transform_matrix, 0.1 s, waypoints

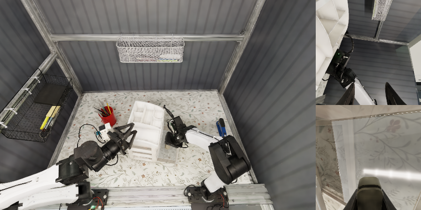R 272 -120 39, 18 40 -90, -16 -89 -43, 28. L 188 46 355, 76 -65 -6, 12 6 99, 47. Camera -118 -56 886, 63 -1 -77, -2 -100 -1
right matrix: 0.970 -0.159 0.184 0.272 -0.222 -0.890 0.398 -0.120 0.100 -0.427 -0.899 0.039; gripper: 0.028
left matrix: 0.637 0.120 0.761 0.188 0.761 0.055 -0.646 0.046 -0.119 0.991 -0.056 0.355; gripper: 0.047

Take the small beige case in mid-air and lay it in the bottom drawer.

right matrix: 0.973 -0.179 0.147 0.259 -0.223 -0.898 0.379 -0.125 0.064 -0.401 -0.914 0.028; gripper: 0.000
left matrix: 0.638 0.118 0.761 0.188 0.761 0.056 -0.647 0.046 -0.118 0.992 -0.054 0.354; gripper: 0.048
